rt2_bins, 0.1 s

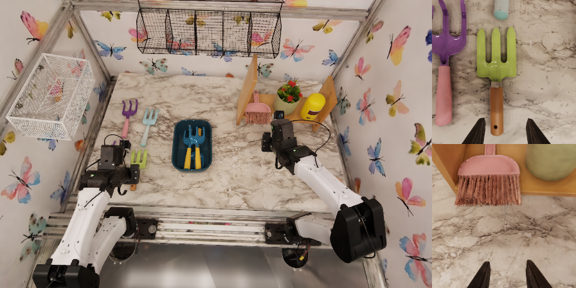R 334 -221 142, 71 2 -70, 2 -100 -1, 38. L 185 303 98, 46 1 -89, 2 -100 0, 44. Camera -126 -6 914, 48 0 -88, 3 -100 2

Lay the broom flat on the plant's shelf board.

1 128 128 128 128 128 128 150 128 128 128 128 128 128 133
